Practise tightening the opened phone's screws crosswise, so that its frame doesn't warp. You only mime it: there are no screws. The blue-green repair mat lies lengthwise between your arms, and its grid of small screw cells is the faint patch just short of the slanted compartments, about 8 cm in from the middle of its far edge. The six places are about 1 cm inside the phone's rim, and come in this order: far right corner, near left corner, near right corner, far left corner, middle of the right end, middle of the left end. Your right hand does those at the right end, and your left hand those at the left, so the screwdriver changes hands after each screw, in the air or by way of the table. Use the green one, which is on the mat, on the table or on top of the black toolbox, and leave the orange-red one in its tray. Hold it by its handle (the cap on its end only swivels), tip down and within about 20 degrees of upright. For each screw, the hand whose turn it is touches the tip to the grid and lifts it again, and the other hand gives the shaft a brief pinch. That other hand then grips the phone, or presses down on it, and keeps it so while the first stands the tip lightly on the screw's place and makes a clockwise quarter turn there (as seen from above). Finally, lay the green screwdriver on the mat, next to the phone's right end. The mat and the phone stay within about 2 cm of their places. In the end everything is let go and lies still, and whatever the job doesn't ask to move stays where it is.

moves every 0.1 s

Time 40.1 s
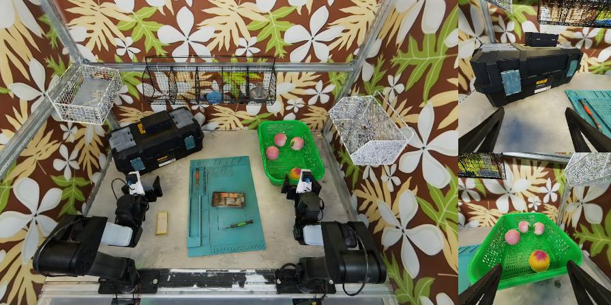C551 R571688372513513598599496488092 L415690368493513599599492508093

R491509501492498508460
R482518502484495516460
R468513497476494528460
R458508492470494537474
R448503473462497545483
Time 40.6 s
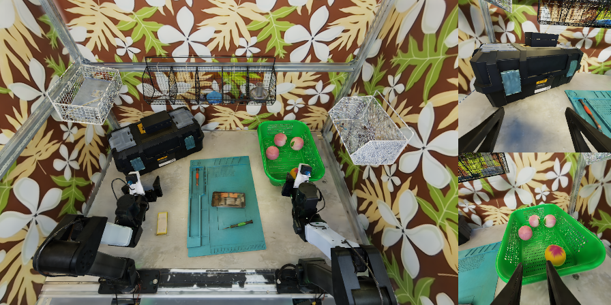C551 R562685373500530595598519494029 L415690368493513599599492508093

R444507456454500550500
R444521442446505550500
R447531435440509548500
R451540435437515543500
R454541437436520538500
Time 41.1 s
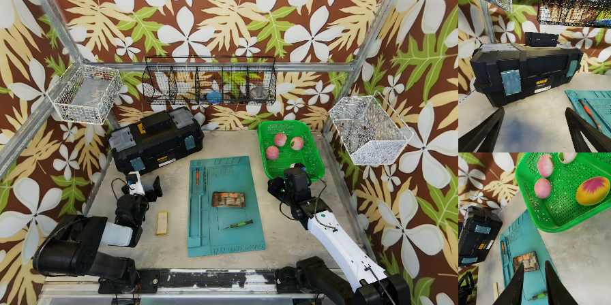C551 R542683359475566571577558474028 L415690368493513599599492508093

R455542442437526531500
R456540447437531525500
R459539450440534516500
R462537452442536509500
R467533458452532502500
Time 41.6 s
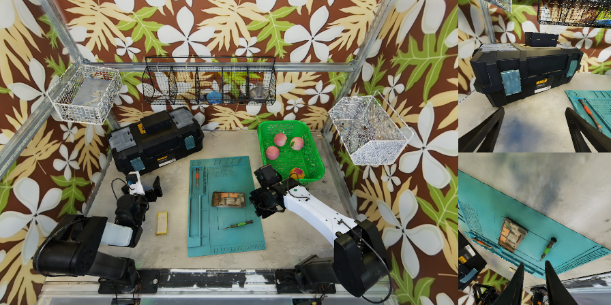C551 R522701341468594513543526414028 L415690368493513599599492508093

R472531466461527498500
R483524477475518497500
R491519487486510497500
R497509493493505498500
R499504496496503499500
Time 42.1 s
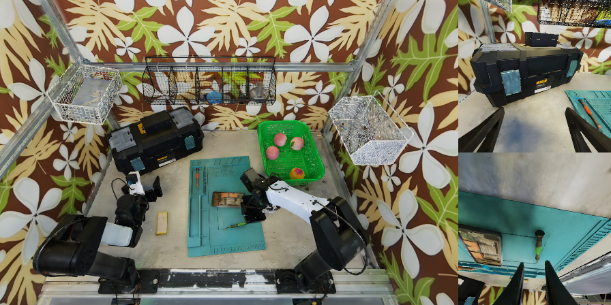C551 R516710335471595495528504404028 L415690368493513599599492508093

R501502495496502499500
R501502494496501499500
R502502493496501498500
R502502493496501498500
R502502494496501498500
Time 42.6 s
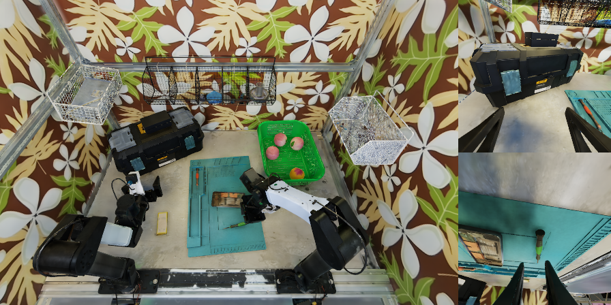C551 R516710335470595495527503404028 L415690368493513599599492508093

R502502494497500498500
R502501496
R501499498
hold
hold
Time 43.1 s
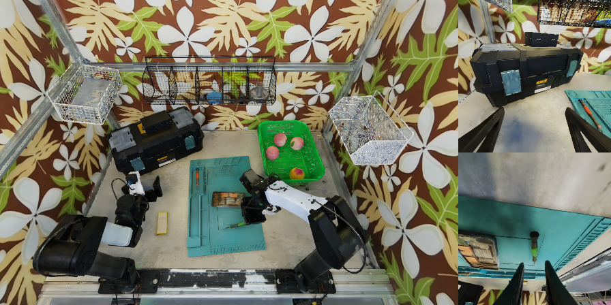C551 R516711334472596492527500404028 L415690368493513599599492508093

hold
R499499501
R499499502
R499499502
R499499502
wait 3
R496504503501501501500
R493508504502501502500
R492516503
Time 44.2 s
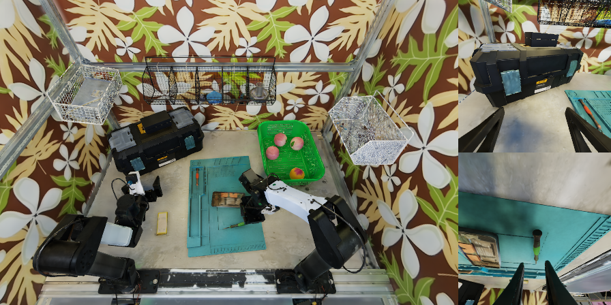C551 R515711335471595494527502404028 L415690368493513599599492508093

R493524501
R497526497
R499524496498501499500
R500518496
R502516496498501499500
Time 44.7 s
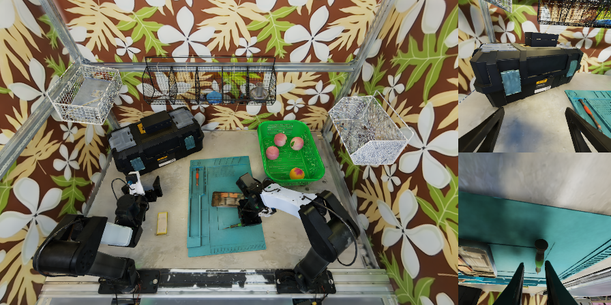C551 R513717335470595494527502404028 L415690368493513599599492508093

R503513495
R503510495
R503508495
R504507495
R504507495
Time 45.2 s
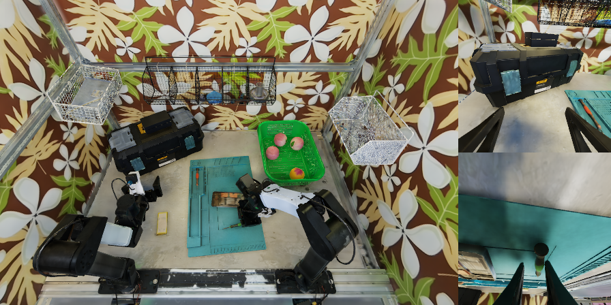C551 R513718335471595494527502404028 L415690368493513599599492508093

R504507494
R503506495
R502503497
hold
hold
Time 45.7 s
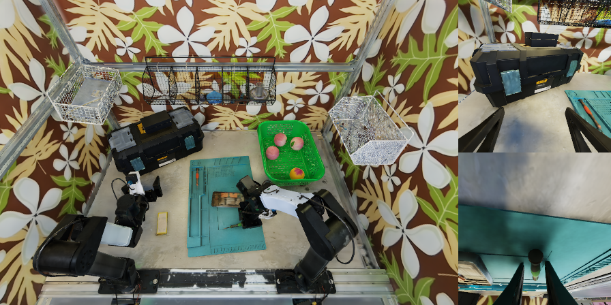C551 R514720333471596492526500404028 L415690368493513599599492508093

hold
R500501500500500500472
R500501500500500500472
R500501500500500500488
R500501500500500500488
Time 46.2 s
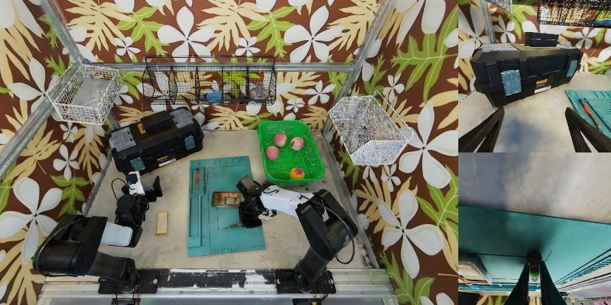C551 R514720333471595492526500404012 L415690368493513599599492508093

R500501500500500500488
hold
R501488504502497501490 L503500501500502500460
R501475507503495502490 L507501502500504501460
R494460520512486506490 L513503504499508502465
R485445534520478511490 L519504506499512503486
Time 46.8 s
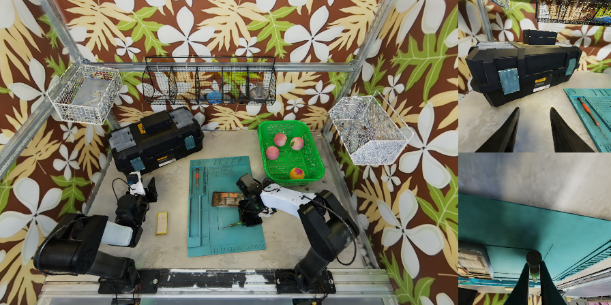C551 R513716335470595494532504405012 L417691368495515599600493506043

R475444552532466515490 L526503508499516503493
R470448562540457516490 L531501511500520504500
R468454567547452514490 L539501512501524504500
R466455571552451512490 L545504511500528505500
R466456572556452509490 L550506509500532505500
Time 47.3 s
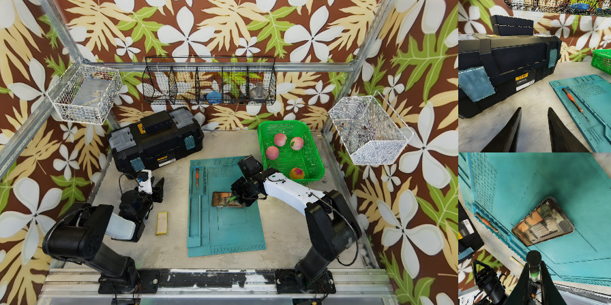C551 R503701355451586515566548442008 L427695372518519596598495482040

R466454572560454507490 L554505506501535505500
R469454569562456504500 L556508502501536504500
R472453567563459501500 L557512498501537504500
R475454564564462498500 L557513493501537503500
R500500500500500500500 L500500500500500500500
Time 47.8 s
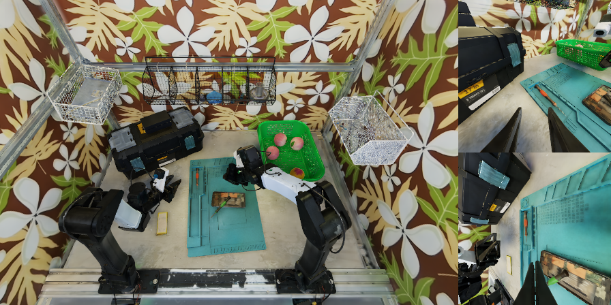C551 R494695374436569534576565510000 L445700374552522582585498447040

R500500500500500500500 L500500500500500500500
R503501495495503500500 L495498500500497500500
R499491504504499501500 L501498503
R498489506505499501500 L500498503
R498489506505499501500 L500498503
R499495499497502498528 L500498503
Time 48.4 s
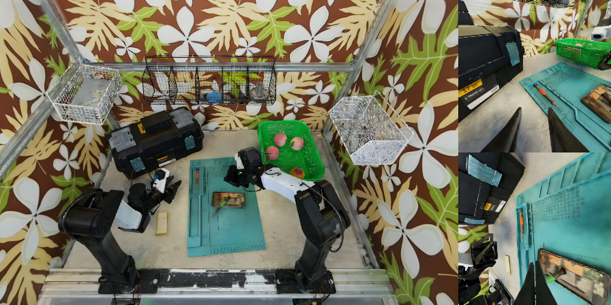C551 R495698372438572530577564504004 L444700374551522583585498448040

R500502493489505495528 L500498503
R501508485478509491519 L500498503
R502513479469512487500 L500499502
R507516469459517481500
R512516459453521475500
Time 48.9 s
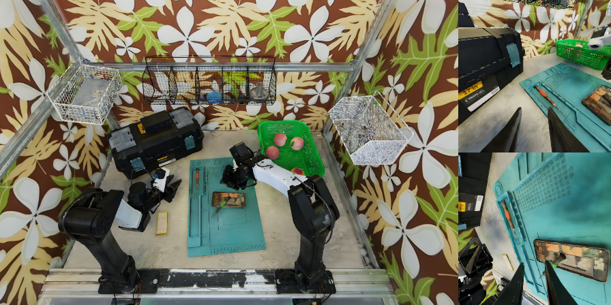C551 R494701367451586512583550477027 L444699374551522583585498448040

R515511455453522472500
R518507452455522470500
R516505460465519473500
R513504469473515477500
R508505481484509485500
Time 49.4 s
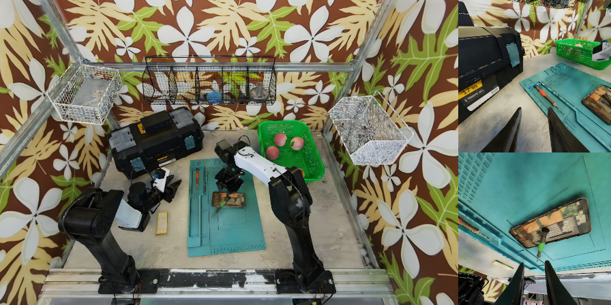C551 R494704358476595481584511447027 L444699374551522583585498448040

R503506492492505493500
R503504496496503496500
R502501498498502498500
R502501498
R502500498
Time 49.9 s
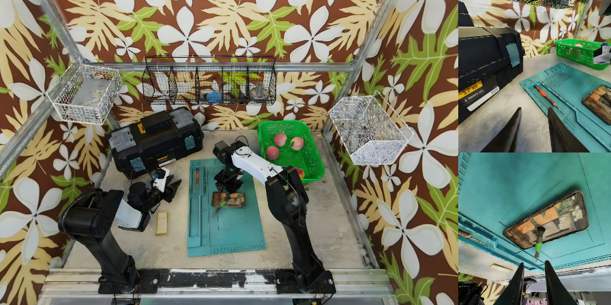C551 R494705357479595478583506444027 L444699374551522583585498448040

R502500498
R502500498
R502501498
R502500499
hold
hold
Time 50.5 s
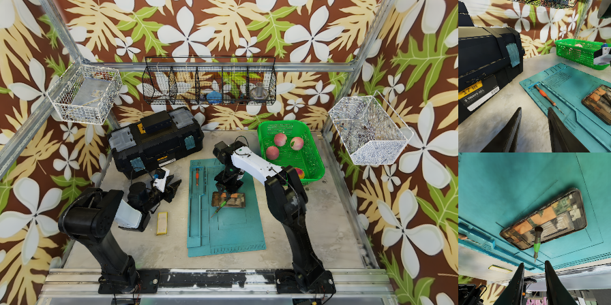C551 R495706356480595477582504444027 L444699374551522583585498448040

hold
hold
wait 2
R498506500499501501500
R496512500498503503500
R495521498497504503500
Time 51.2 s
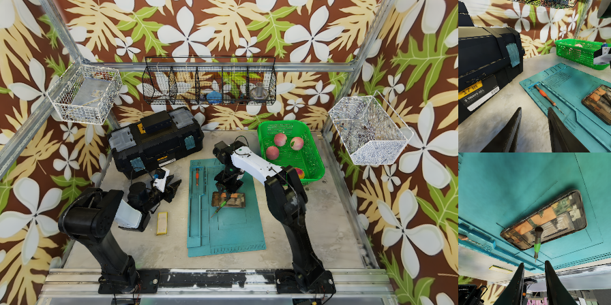C551 R494706356480595477582504443027 L444699374551522583585498448040

R495530496496505503500
R496531494495504502500
R496528495496503502500
R497521496498501502500
R498516496498501502500
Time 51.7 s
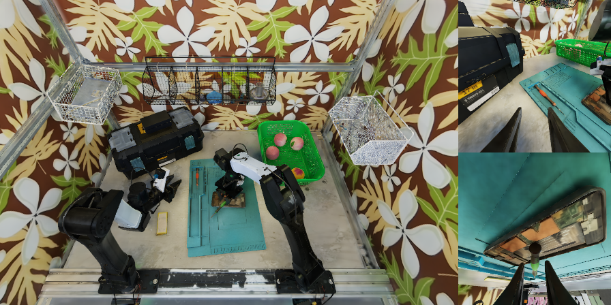C551 R495716355480594474580501440027 L444699374551522583585498448040

R498511496
R497508497
R498506496
R498505496
R498505496
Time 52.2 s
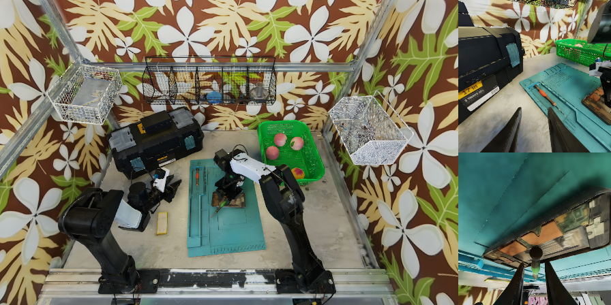C551 R494717355479594474580501440027 L444699374551522583585498448040

R499505496
R499504496
R499503498
R499502499
hold
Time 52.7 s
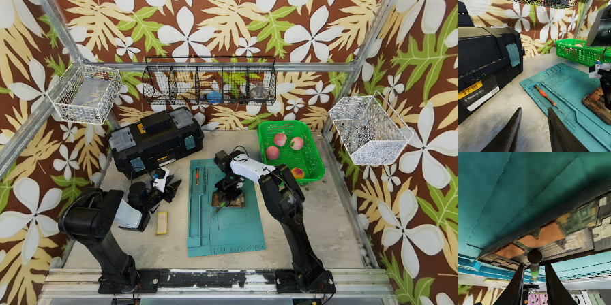C551 R494718354478594473580501439027 L444699374551522583585498448040

hold
hold
hold
R500500500500500500472
R500501500500500500472
R500501500500500500488
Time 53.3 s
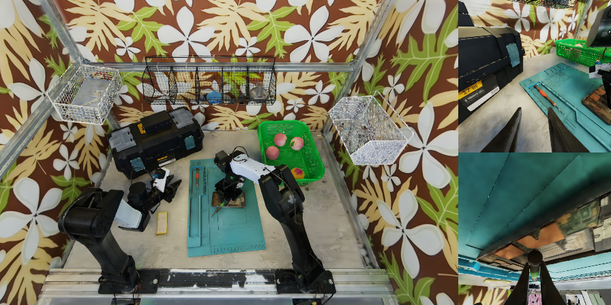C551 R494718354478594473579501439012 L444699374551522583585498448040

R500500500500500500488
R500500500500500500488
hold
R502487504502498501490 L502501499500501500500
R504474508504497502490 L503501499501502500500
R499462520510492507490 L505501498501504500500
R493452531517487513490 L508502498501506500500
R489450544527480519490 L510502497501508500500
R488452552534475523490 L512502497501509501500
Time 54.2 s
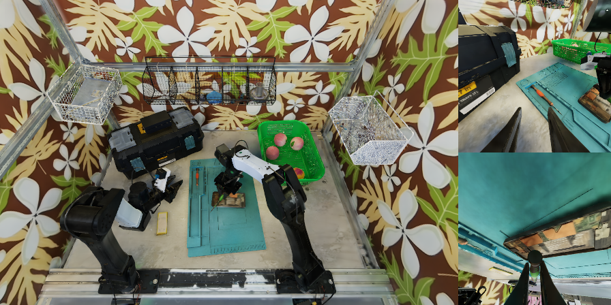C551 R492711360471594480585515450012 L446700374555522580583497444040

R484452558542472525490 L514504495501511501500
R480453561546470525490 L516505495501513501500
R481454558549470522490 L519508493501515501500
R480453558551470520490 L521508492501516501500
R483449555554471517490 L523508490502518501500
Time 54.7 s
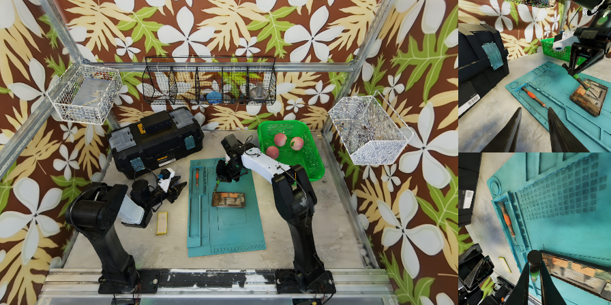C551 R487704377450586507586550493012 L452701373566521572574497433040

R484444555556473516490 L526507489502520500500
R487441551557474514490 L529508489502521500500
R488439548558475512490 L531509489502521499500
R491438543558477510490 L533509490502520499500
R493438539558479508490 L533510490501518499500
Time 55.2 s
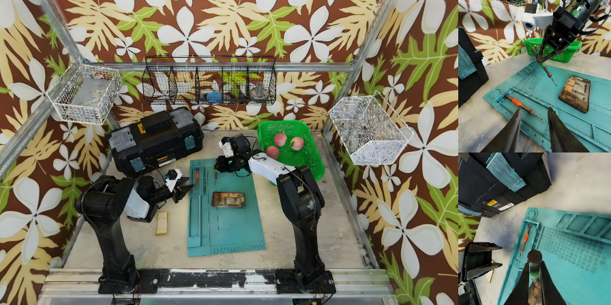C551 R485698389434569531574551544012 L460704373580519556558498418040

R496437535559480506490 L530507493501515499500
R498435532560482505490 L527506495501512500500
R501440528559484504490 L524505496501509500500
R503444524557486503490 L522506496500507500500
R504455518550489502490 L519508496499505500500
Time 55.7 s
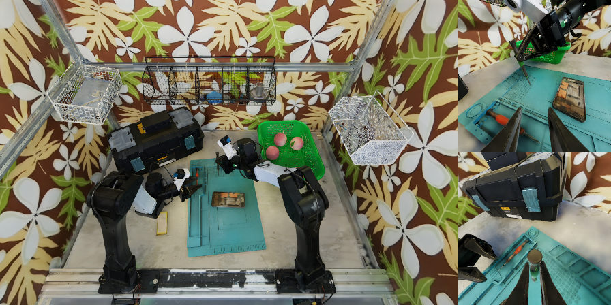C551 R486695395425548546560521577012 L469705374586517547548499412040

R504464513543491502490 L517507497499504500500
R503477508529494502490 L514506498
R502489505518496502490 L512504499
R501489506512498502490 L509504499
R501489506510499502490 L508505499
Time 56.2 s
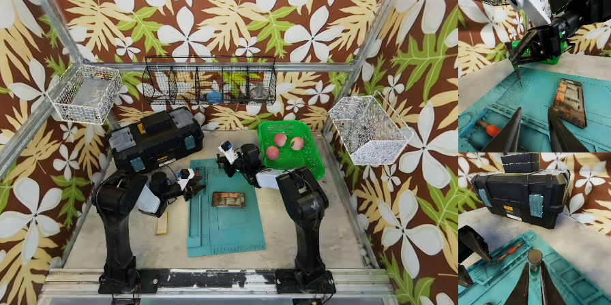C551 R487697395422539549555505583012 L473705374588516545545500411040

R501484507509499502490 L506506499
R501481508509499503490 L505506499
R501481508509500503490 L504506499
R501481508509500503490 L504505498
R501484507508500502490 L504506498
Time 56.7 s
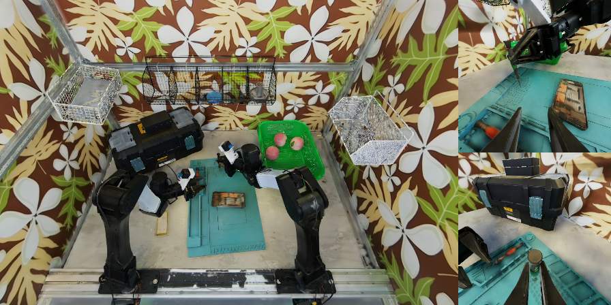C551 R487695396422536551555502584012 L473705374588516545545500411040

R501487505506500501490 L504506498
R500491503503500501490 L503505498
R499494501 L501503499
R499495501
R500496501
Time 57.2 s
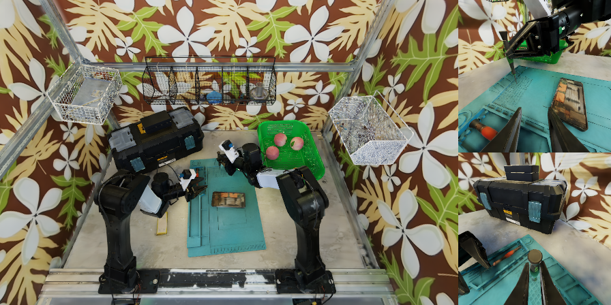C551 R487693397421534552555500584012 L474706374588517545546499411040

R499496500
R499496500
R500496500
R500496500
R500496500
R500496500
R500496500
R500496500
R500497500
R500497500
R500499500
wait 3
R499513498498499501490 L502501500
R497526496497499502490 L504502502
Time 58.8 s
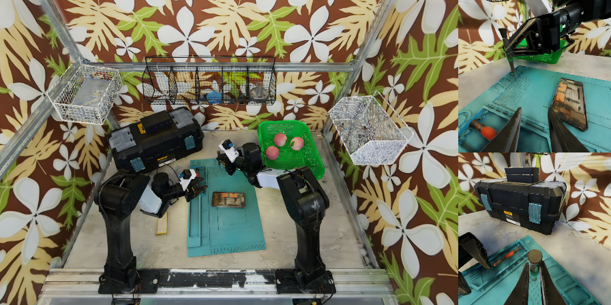C551 R487692397421533552555500584012 L474707373588517545545499411040

R498534496497499502490 L506502503499499501500
R499544496497499501490 L506501504
R501552493494499498490 L506499506
R502550492493500497490 L506499507
R503541491492500496490 L506500508
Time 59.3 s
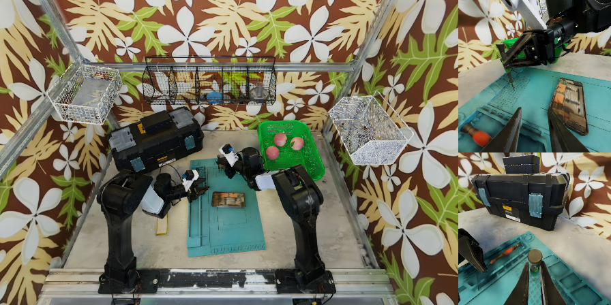C551 R487700397420533551554501584012 L477708373588518544545499411040

R504538490491500496490 L506501508
R503532491492500496490 L506501508
R502527493493500496490 L506500508
R500516490494499497490 L506500508
R498506487495497498490 L506500507
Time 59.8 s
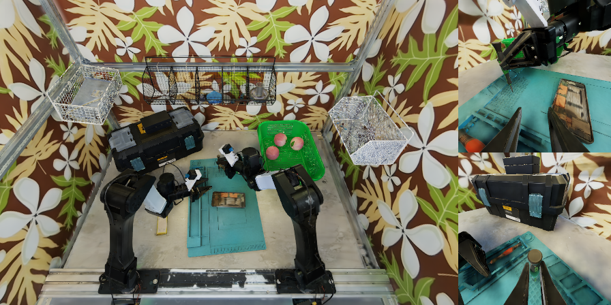C551 R487700397420533551554502584012 L479708374588518544545499411040

R499489478496496498490 L506500507
R499472470498494499490 L506500507
R500470457502493500490 L505498507
R498478447504491501490 L504497507500500500500
R498503451501492499490 L503497507
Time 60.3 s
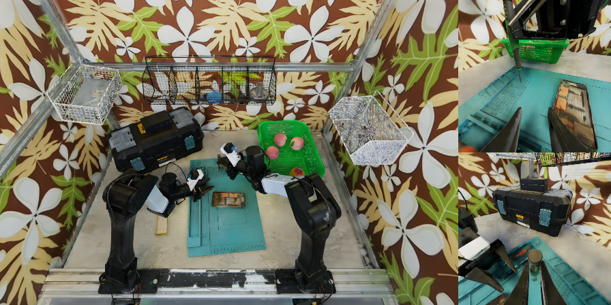C551 R488686385417530547550501587012 L481709375588518544545499411040

R498516463498493499490 L503498506
R501515485500498498490 L503501505499499500500
R504508498502501498490 L503504504497499501500
R503503501503501499490 L510503508497498501500
R502503501503501499490 L516500513497498501500
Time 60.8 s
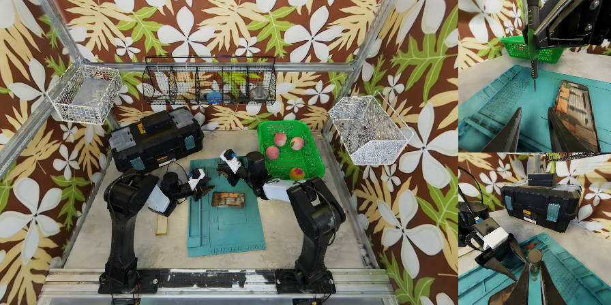C551 R488689380416532544547502588012 L482709375588519544545498411040

R501503500 L523497516
R501503500 L526496517499498500500
R501504500 L521497515499499500500
R501504500 L516498511499499500500
R501504499 L507499508
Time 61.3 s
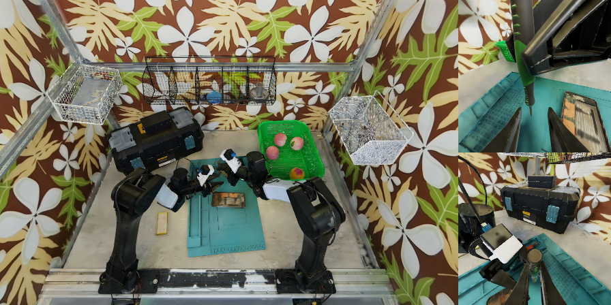C551 R488688380416531545547500588012 L492707379589518543544499410040

R501506499 L503499507
R501506499 L501500506
R501504500 L501499506
R501503500 L501499505
R500503499 L501499505
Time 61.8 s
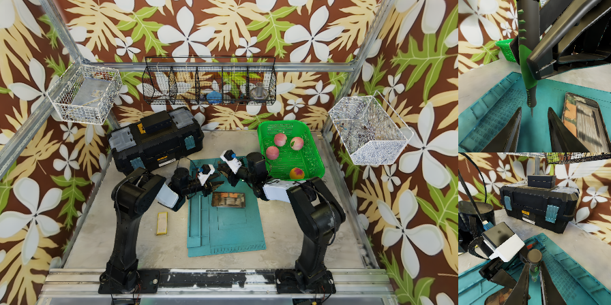C551 R489689380417531546548499588012 L492707380588518543544498410040

R500504499 L501499504
R500503499 L500500503
R500502500
hold
hold
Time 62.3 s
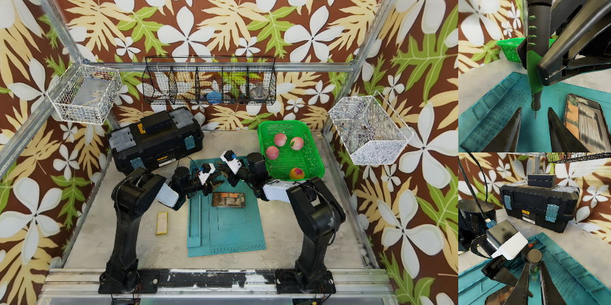C551 R489689380417531546548499588012 L492707381588519544545498411040

hold
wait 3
L500499500501500500461
L500499500501500500461
L500500500500500500483
hold
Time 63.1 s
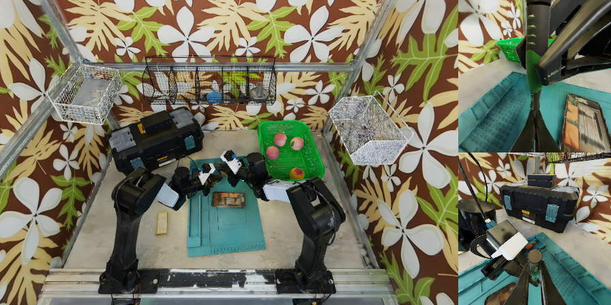C551 R489689380417531546548499588012 L492707381588519544545498411002

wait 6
L499499500501500500537
L498499500501500500537
L491497494501502500525
L485496488502503501500
R505503490498495500490 L473507474496503508500
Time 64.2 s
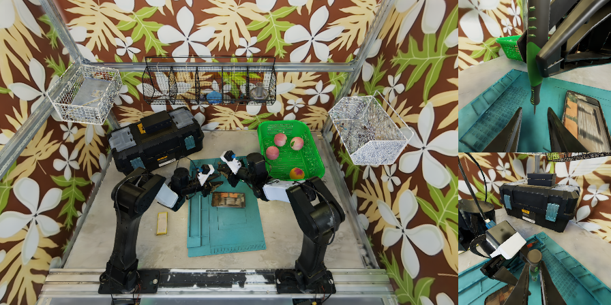C551 R489690380417531545547499588012 L490710379587522544545496411039

R510507481496490499490 L465514464492503514500
R522506469496484499490 L477496453490507525500
R535502461497481500490 L491481446489512535500
R545492458500479502490 L507489457491511532500
R548485456503477504490 L516510467492509527500
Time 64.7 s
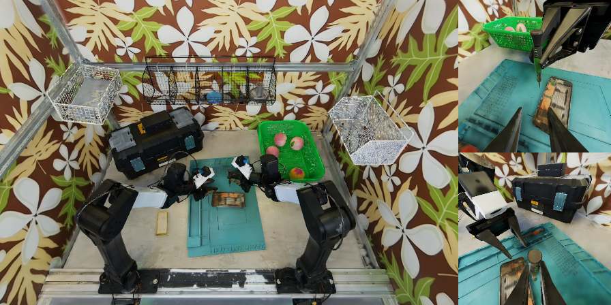C551 R502692372411534531535504594012 L488702368581546536540502408039

R543492462504479504490 L508536478490504519500
R538502466503482503490 L497543484490501512500
R522509476502488502490 L493528492494500507500
R512509484502493501490 L495512496498500503500
R503506489501495501490 L496504496
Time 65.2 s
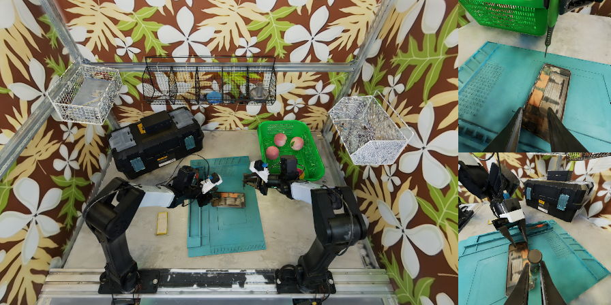C551 R515692368408531523524499597012 L490712364575559530538499408039

R500504491500496501490 L497503496
R498504491499497501490 L497502496
R499503491498497501490 L497502495
R499502491498497501490 L497502495
R499502492498498501490 L498502496
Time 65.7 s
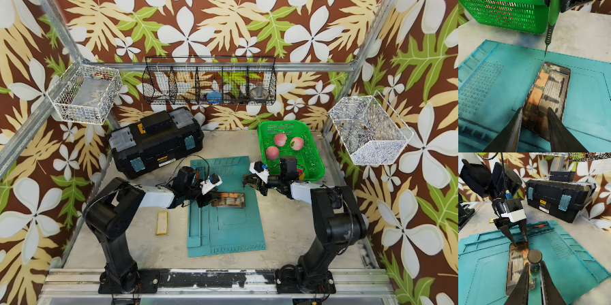C551 R515692367407531522522498598012 L489713363575560530538499407039

R499502492498498501490 L499500498
R499501494 L500498499
R500499497 L500498499
L500498499
L500498499
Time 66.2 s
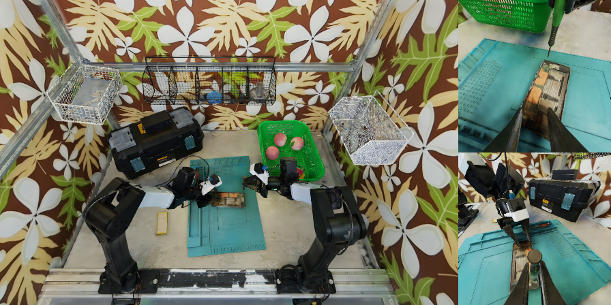C551 R515693365407531519521500598012 L489713363574560529537499407039

L500497500
L500497500
L500497500
L501497500
L501497500
L501497500
L501500502
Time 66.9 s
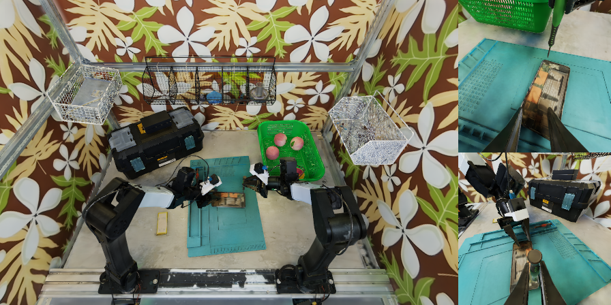C551 R515693365407531519521500598012 L489713362575560529537498407039

L502503503502500499500
R499501503502501500490 L501508502
R499504505504501499490 L501513502
R499508505503501499490 L498522499498499501500
R500512506503502499490 L495529496495499504500
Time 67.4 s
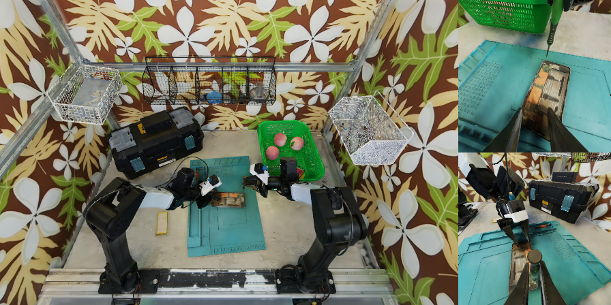C551 R515693366407530520521497598012 L489714362575559530537499407039

R500515505 L495526496494499504500
R501518505499502499490 L496520497496499503500
R501516506 L497515498497499503500
R501513506498502498490 L497515498497499502500
R501512505497503497490 L498515499497499502500
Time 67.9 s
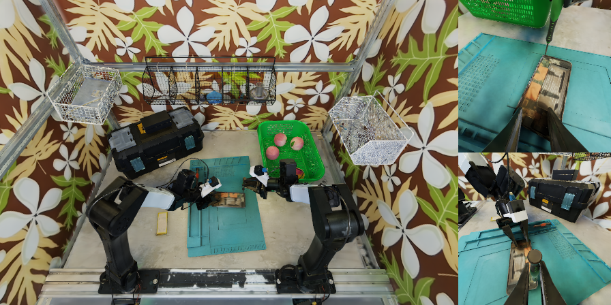C551 R515696366407530521521497598012 L488717362575560529537498407039

R502511504496505496490 L498514499497499502500
R502509507497508497490 L498513499498499502500
R502507509498511498490 L497513499498499503500
R502502511499516500490 L497513498497499504500
R502495515501521501490 L496512497497498504500
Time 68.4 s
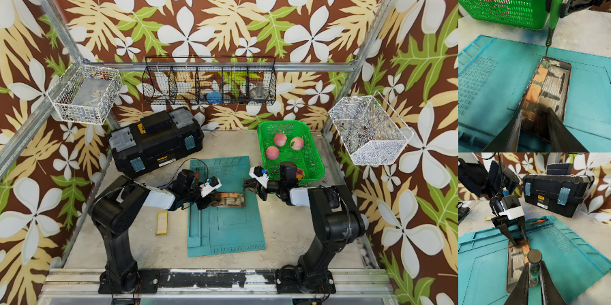C551 R515698366409532528529499596012 L489717362576558528536498407039

R504494516502527501490 L496511497497498504500
R506493517502531502490 L495512497497498504500
R508493516502535503490 L495511498497498504500
R510493517501538504490 L495511498497498504500
R513494516501540504490 L495511497497498504500
